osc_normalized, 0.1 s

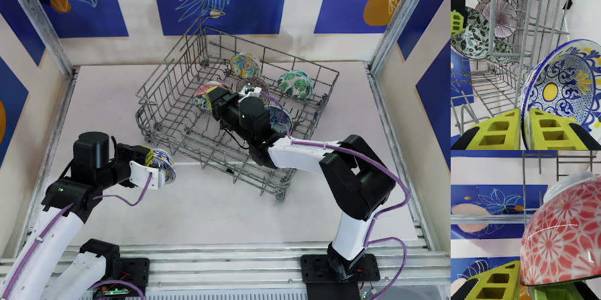R 418 36 247, 78 62 -5, -4 -4 -100, 6. L 241 186 219, 66 -50 -57, -59 13 -80, 4. Camera -179 -4 938, 52 0 -86, -2 -100 -1

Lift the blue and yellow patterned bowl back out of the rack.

[-0.001, -0.003, -0.043, -0.002, 0.007, -0.001, 1.00, 0.000, 0.000, 0.000, 0.000, 0.000, 0.000, 1.00]
